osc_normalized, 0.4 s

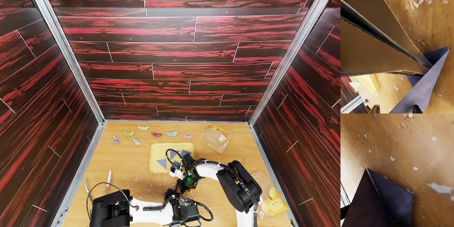R 199 -10 15, -43 62 -66, 39 -53 -75, 0. L 193 24 47, 73 16 -67, -69 14 -72, 27. Camera -57 -1 888, 70 4 -71, 4 -100 -1

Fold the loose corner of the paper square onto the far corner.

[0.033, -0.010, 0.074, 0.025, -0.035, -0.026, 1.00, -0.001, 0.001, -0.006, 0.000, 0.000, 0.000, 0.40]
